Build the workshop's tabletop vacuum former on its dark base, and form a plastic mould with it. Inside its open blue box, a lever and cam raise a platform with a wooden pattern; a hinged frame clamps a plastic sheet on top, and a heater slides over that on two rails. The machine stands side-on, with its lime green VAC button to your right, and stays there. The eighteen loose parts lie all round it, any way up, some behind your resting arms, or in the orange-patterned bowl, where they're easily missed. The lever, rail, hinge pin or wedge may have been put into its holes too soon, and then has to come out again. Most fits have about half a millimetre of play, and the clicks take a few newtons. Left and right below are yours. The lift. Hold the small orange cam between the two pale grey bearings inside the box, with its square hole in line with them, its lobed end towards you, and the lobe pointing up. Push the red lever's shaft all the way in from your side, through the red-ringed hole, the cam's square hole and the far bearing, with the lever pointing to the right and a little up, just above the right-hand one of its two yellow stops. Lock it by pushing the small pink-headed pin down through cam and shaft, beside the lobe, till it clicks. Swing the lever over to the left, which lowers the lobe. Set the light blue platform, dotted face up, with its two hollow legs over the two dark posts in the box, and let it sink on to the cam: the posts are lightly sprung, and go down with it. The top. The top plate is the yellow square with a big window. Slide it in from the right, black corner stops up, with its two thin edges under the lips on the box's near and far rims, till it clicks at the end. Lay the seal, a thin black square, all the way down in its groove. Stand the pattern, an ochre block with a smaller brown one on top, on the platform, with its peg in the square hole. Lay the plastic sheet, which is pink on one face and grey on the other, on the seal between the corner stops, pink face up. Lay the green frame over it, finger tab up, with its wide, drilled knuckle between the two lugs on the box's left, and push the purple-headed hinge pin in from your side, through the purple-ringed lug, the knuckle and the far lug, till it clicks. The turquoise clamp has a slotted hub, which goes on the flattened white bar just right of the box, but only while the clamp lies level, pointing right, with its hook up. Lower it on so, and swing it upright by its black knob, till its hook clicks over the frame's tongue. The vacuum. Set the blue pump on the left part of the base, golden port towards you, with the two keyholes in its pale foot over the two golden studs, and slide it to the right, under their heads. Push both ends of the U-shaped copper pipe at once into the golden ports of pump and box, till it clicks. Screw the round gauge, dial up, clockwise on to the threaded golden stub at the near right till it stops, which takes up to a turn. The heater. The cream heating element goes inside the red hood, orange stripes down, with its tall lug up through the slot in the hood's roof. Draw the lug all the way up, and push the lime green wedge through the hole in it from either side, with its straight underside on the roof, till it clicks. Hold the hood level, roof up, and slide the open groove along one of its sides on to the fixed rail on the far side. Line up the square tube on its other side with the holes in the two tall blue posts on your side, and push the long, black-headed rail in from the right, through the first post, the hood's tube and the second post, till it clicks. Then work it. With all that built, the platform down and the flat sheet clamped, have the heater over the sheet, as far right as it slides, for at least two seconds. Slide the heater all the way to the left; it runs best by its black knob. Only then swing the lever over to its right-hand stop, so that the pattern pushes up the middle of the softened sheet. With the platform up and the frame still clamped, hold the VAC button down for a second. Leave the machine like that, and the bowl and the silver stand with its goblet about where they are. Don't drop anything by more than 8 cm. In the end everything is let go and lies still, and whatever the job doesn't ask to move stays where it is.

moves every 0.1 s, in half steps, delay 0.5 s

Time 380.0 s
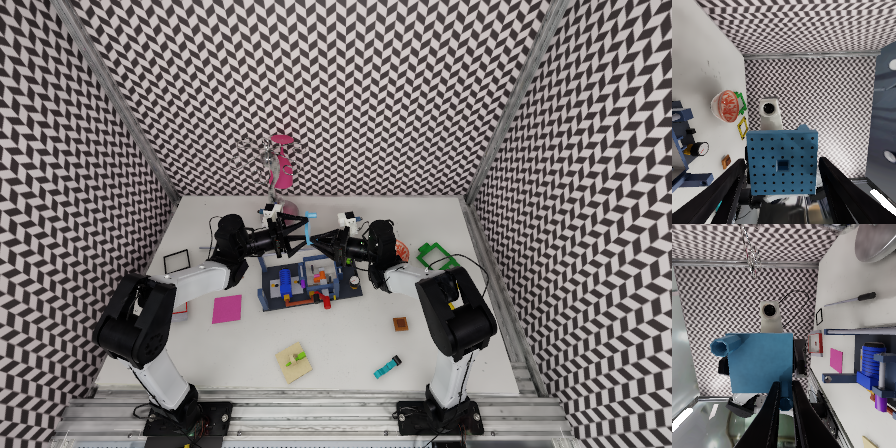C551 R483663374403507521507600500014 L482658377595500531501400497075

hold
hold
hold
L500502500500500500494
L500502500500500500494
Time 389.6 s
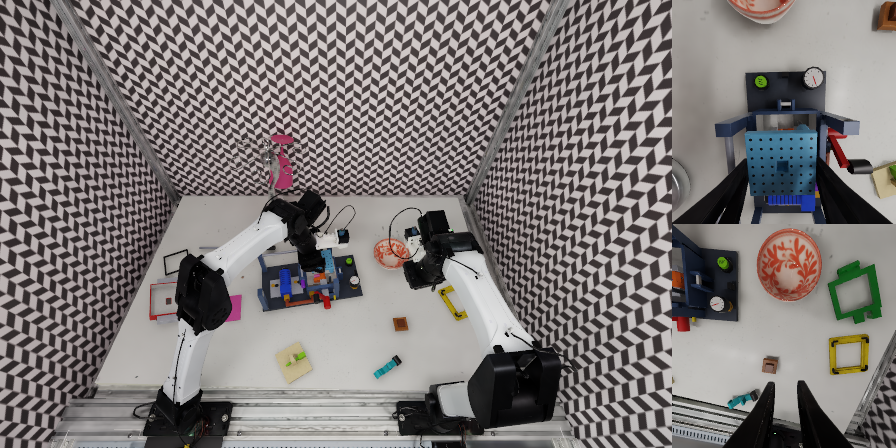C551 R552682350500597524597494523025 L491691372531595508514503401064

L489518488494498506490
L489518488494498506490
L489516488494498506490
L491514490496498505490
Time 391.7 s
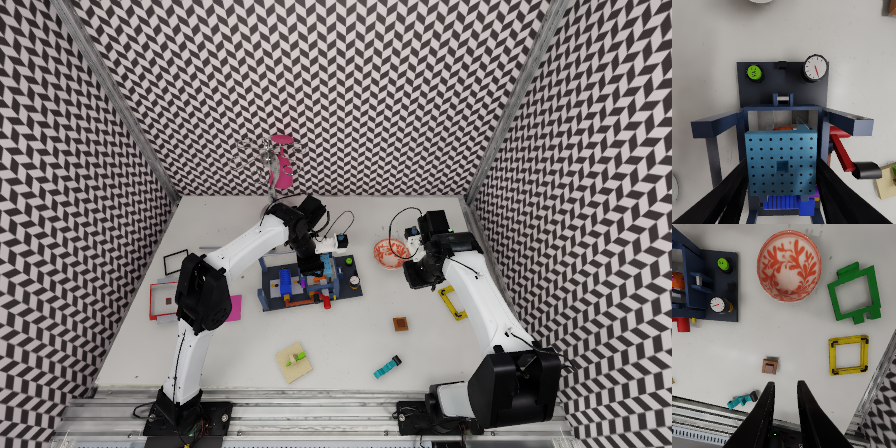C551 R552682351500597525597494523025 L490695371528596506515501401064

L508502494502504501490
L508502496
L505502498
hold
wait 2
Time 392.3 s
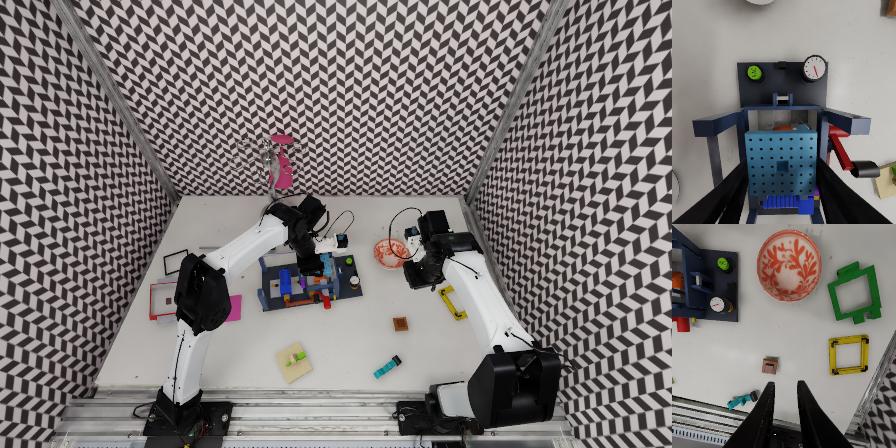C551 R552682351500597524597494523025 L490695370528596506515501401064

hold
hold
hold
hold
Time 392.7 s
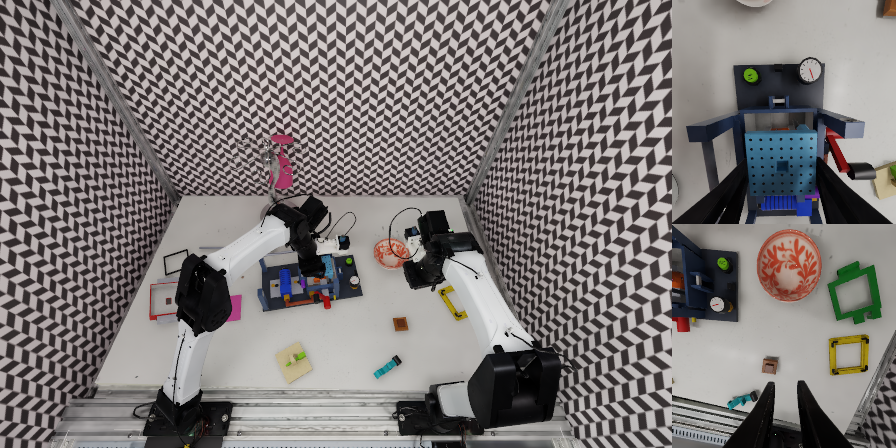C551 R552682351500597524597494523025 L491695369528596505514502401064

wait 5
L497502503
L493506508501498503490
L494506506
L494504506
L496504505
L496504505
L496504505
L497504503
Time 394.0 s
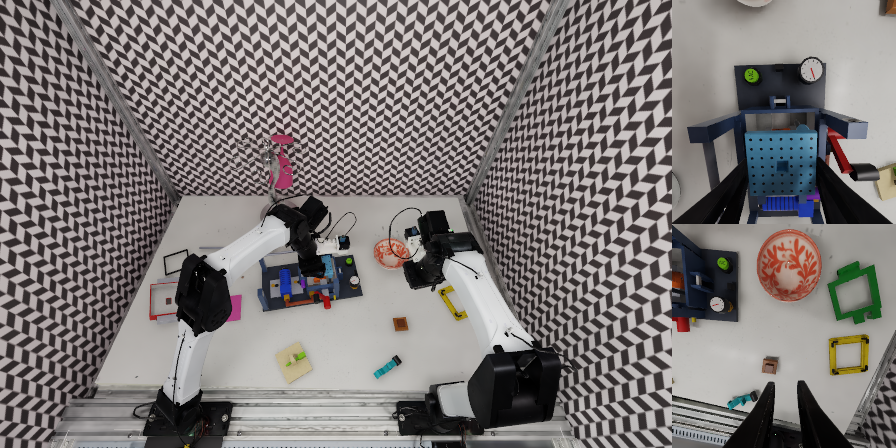C551 R552682351500597524597494523025 L491695370528596506513503401064

L497504503
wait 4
L500506500
L500510500
L500512500
L498514499
L498514499
L500514500
L500514500
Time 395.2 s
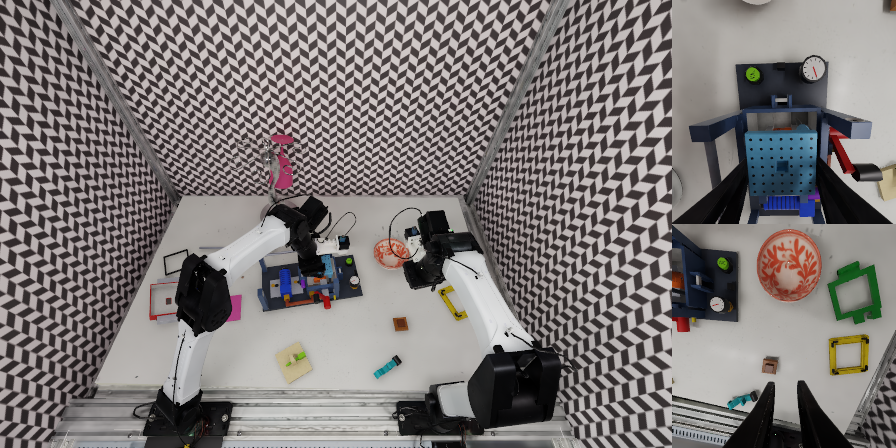C551 R552682351500597524597494523025 L490695370527596507513503401064

L500514500
L498512499
L498510499
L498508499
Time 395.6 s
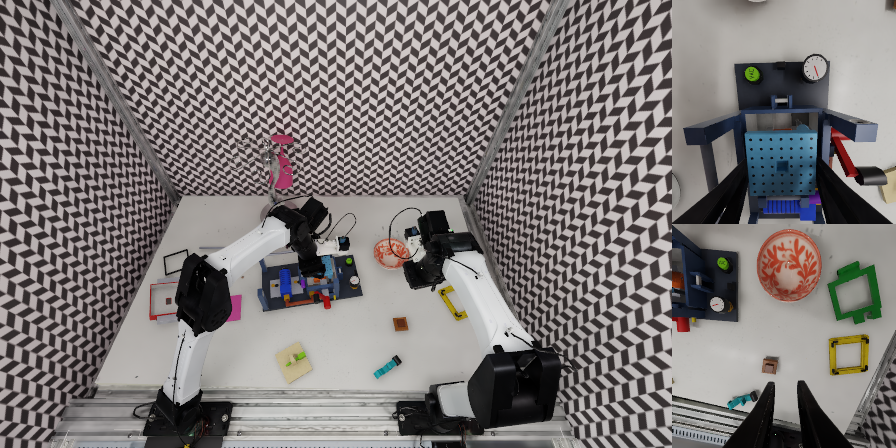C551 R552682351500597524597494523025 L490696370527596507513503401064

L499508497
L499508497
L499506497
hold
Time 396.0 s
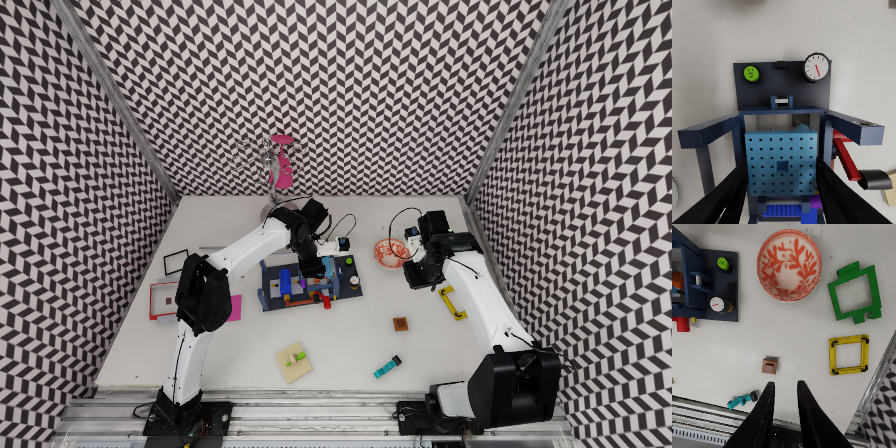C551 R552682351500597524597494523025 L490697370527596507513503401064

hold
hold
L500508500
L500514500
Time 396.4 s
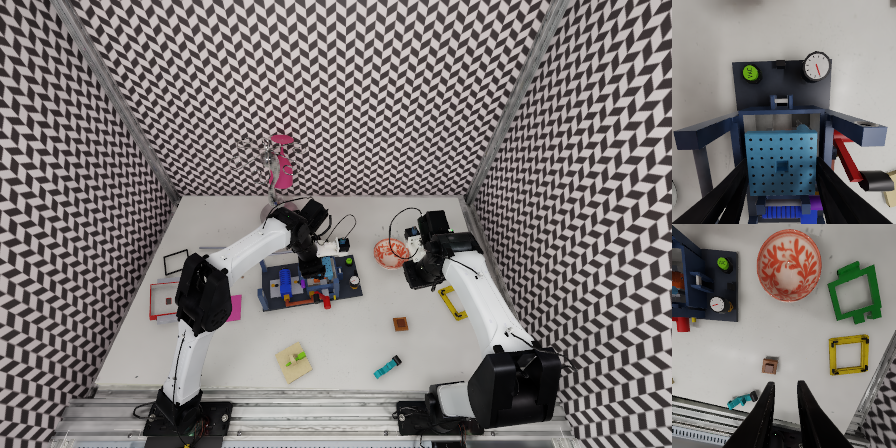C551 R552682351500597524597494523025 L490698370527596507513503401064

L500520500
L500522500
L500520500
L502520501
L502514501
L501516503
L501518503
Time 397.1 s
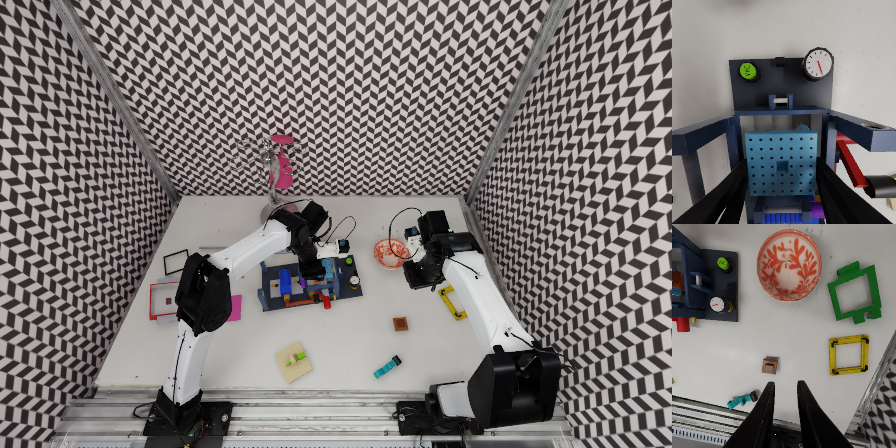C551 R552682351500597524597494523025 L490700370527596507513503401064

L500518500
L500514500
L500512500
L500508500
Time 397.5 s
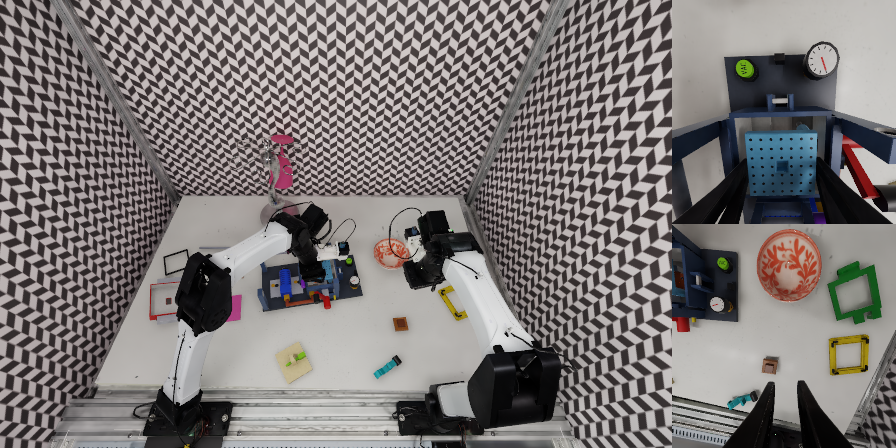C551 R552682351500597524597494523025 L490702370527596507514503401064

L500508500
L500506500
L500506500
L500506500
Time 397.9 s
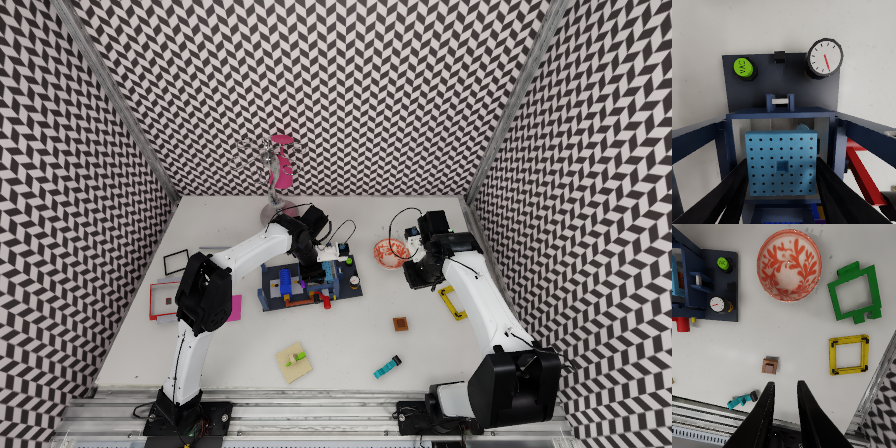C551 R552682351500597524597494523025 L490704370527596507514504401064

L500506500
L500506500
L500504500
hold
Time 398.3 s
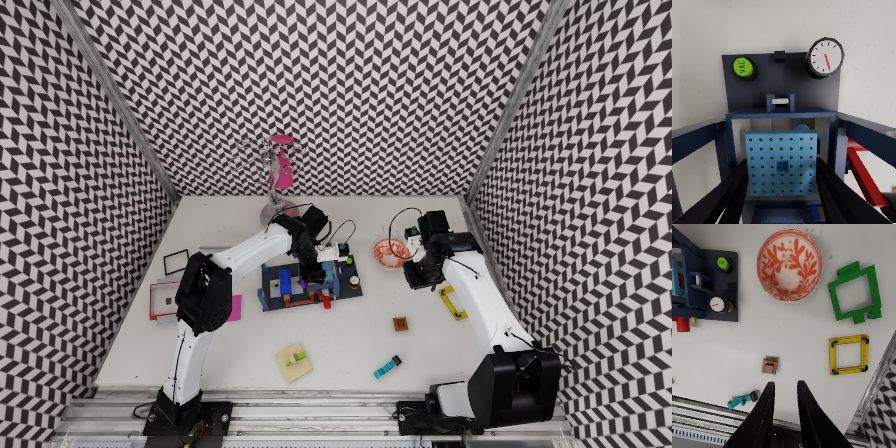C551 R552682351500597524597494523025 L490704370527596507514504401064

hold
hold
hold
L502498501500500500514
L502498501500500500508
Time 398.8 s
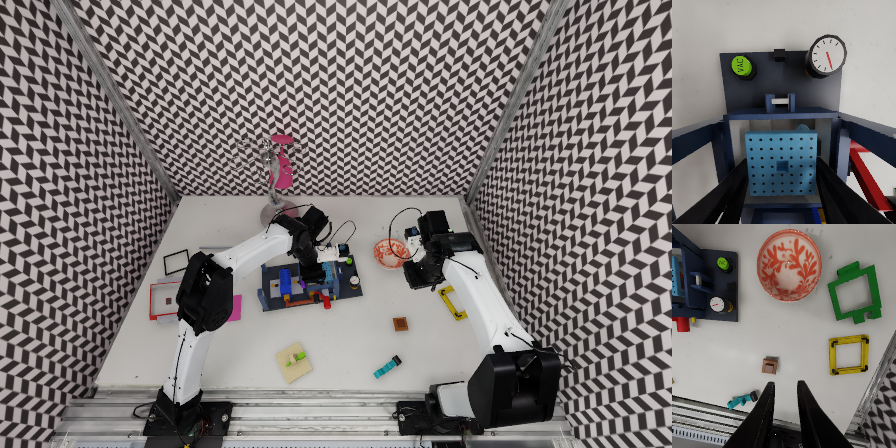C551 R552682351500597524597494523025 L490705370527596507514503401064

L502498501500500500505
hold
hold
hold
hold
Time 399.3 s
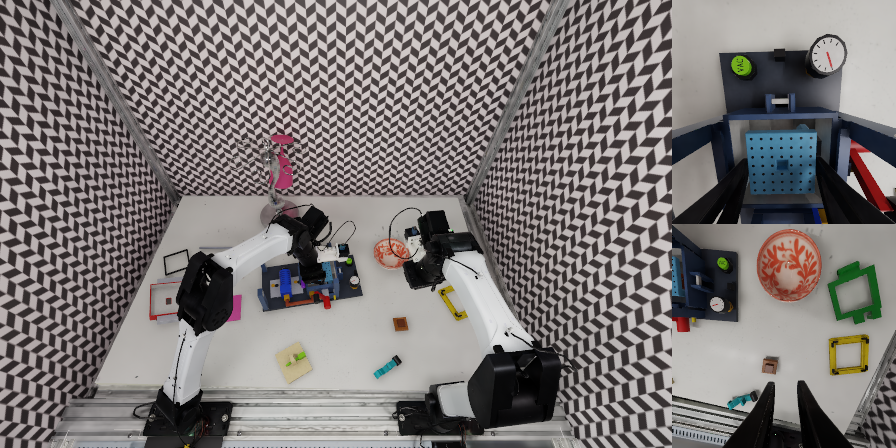C551 R552682351500597524597494523025 L490705370527596507514503401071

L500480500
L499464497
L499450497
L498444495
L494462492
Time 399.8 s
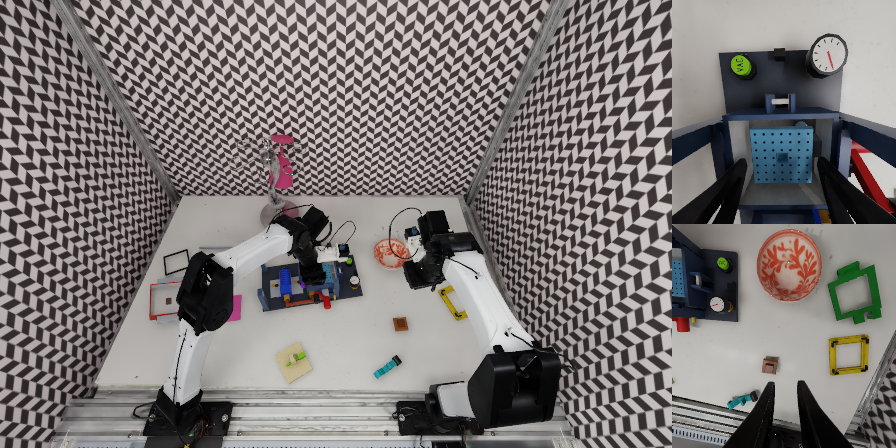C551 R552682351500597524597494523025 L490705370527596507514503401073

L493482489
L492498487495500502500
L493498489
L496498492
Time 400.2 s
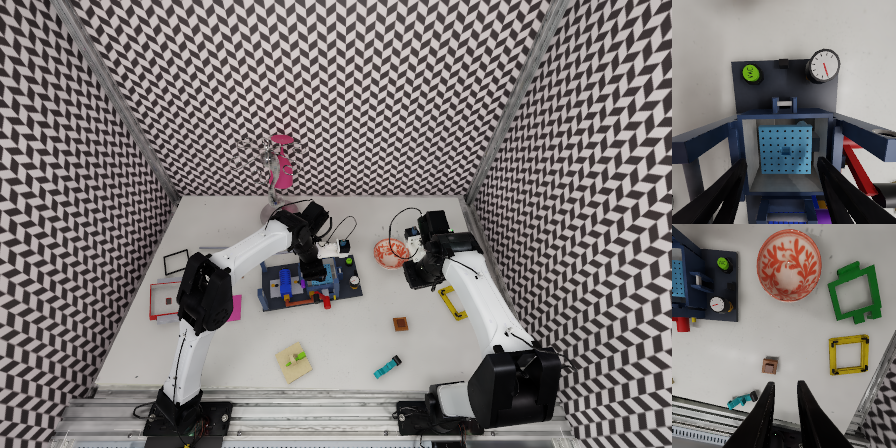C551 R552682351500597524597494523025 L491700371528596508514504401073

L496498492
L496498494
L498498495
L498498495
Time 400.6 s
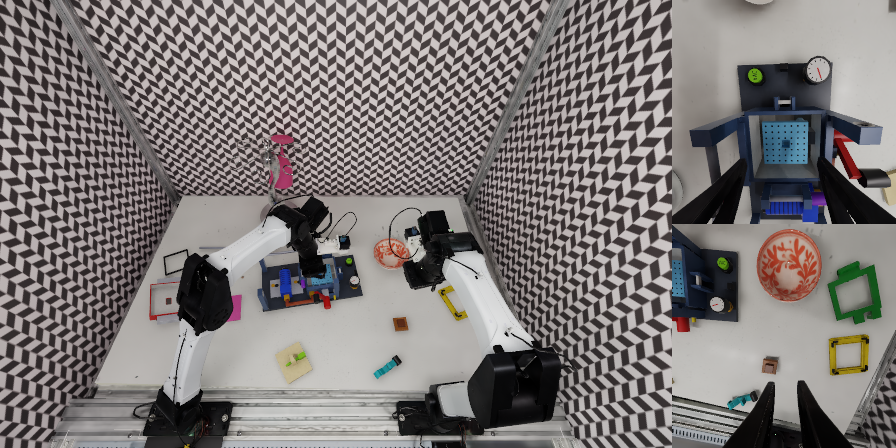C551 R552682351500597524597494523025 L491696371527596508514504401073

L498498495
L497496497
L499494497
L502490501
L501490503
L501488503
L501488503
L501490503
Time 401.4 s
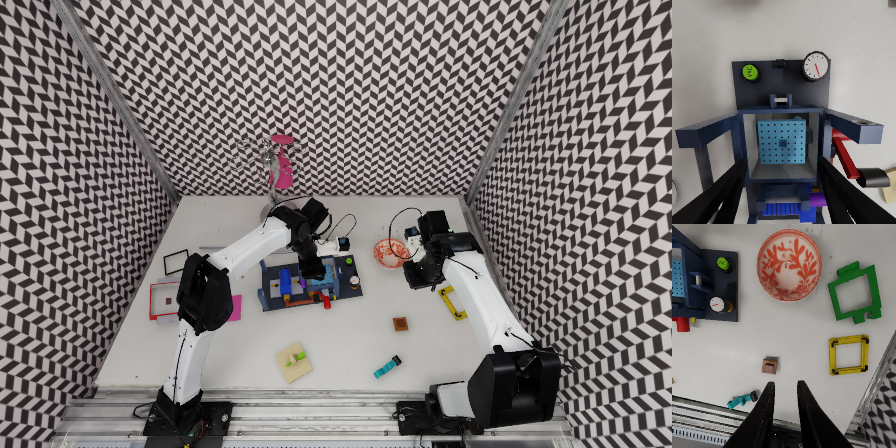C551 R552682351500597524597494523025 L490697370526596506514502401073

L501494503
hold
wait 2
R521506512497498497500 L493478502500496500500
R541514522494498494500 L486456504500494500500
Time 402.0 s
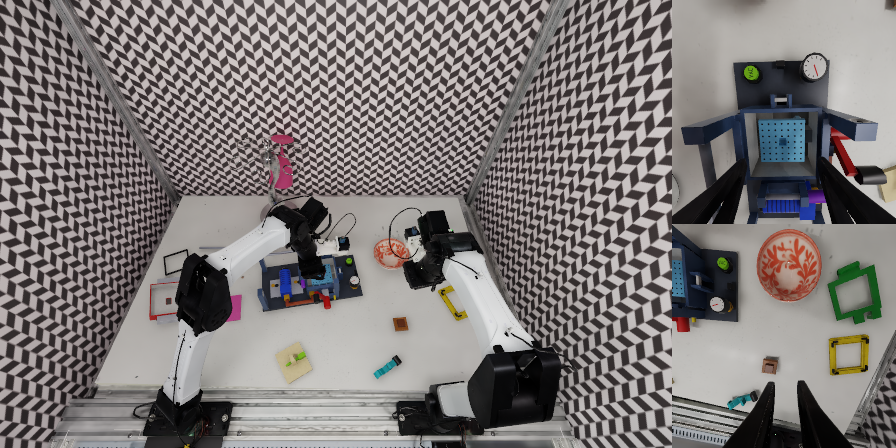C551 R552682351500597524597494523025 L490696370527596506514503401073

R565520533491496490507 L462446506500484500500
R574518538493492489507 L440448507500474500500
R570510537495490490505 L430460501497470501500
R572510531494488492500 L425476496494466504500
R574512530494486492500 L427490492492466506500
R578516527492486493500 L427498492492466506500
